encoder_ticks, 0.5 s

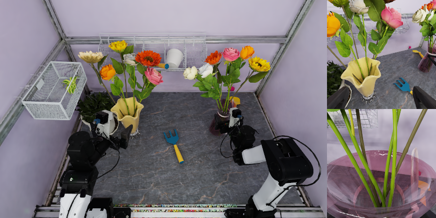R joints 5 101 28 72 -8 0, 438 -242 156, 98 22 -1, 22 -98 0, 88. L joints 0 34 43 -18 23 3, 260 233 325, 91 -40 -15, -40 -92 1, 89. Camera -139 64 889, 64 0 -77, 0 -100 0
2107,3192,2371,2864,1957,2048,88,2049,2430,2535,1842,2308,2082,89

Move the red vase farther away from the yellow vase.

2104,3169,2348,2859,1955,2049,89,2049,2430,2535,1842,2308,2082,89
